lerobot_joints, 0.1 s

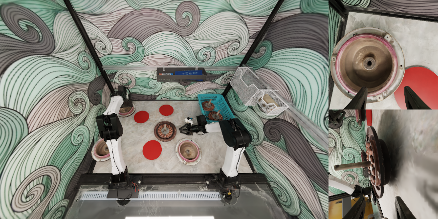R joints 10 118 54 7 -67 35, 345 -81 55, 3 95 -32, -1 -32 -95, 40. L joints 7 131 121 -51 -3 -1, 556 387 134, 48 11 -87, 17 -99 -3, 56. Camera -55 60 795, 65 0 -76, 0 -100 0
{"right_j1.pos": 10.3, "right_j2.pos": 118.0, "right_j3.pos": 54.4, "right_j4.pos": 6.5, "right_j5.pos": -67.4, "right_j6.pos": 35.1, "right_grip.pos": 45, "left_j1.pos": 7.4, "left_j2.pos": 131.1, "left_j3.pos": 121.1, "left_j4.pos": -50.8, "left_j5.pos": -2.8, "left_j6.pos": -1.2, "left_grip.pos": 62}

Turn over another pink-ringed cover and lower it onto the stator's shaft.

{"right_j1.pos": 10.3, "right_j2.pos": 118.0, "right_j3.pos": 54.4, "right_j4.pos": 6.5, "right_j5.pos": -67.4, "right_j6.pos": 35.1, "right_grip.pos": 44, "left_j1.pos": 10.0, "left_j2.pos": 135.4, "left_j3.pos": 123.5, "left_j4.pos": -52.3, "left_j5.pos": -0.8, "left_j6.pos": -0.2, "left_grip.pos": 63}
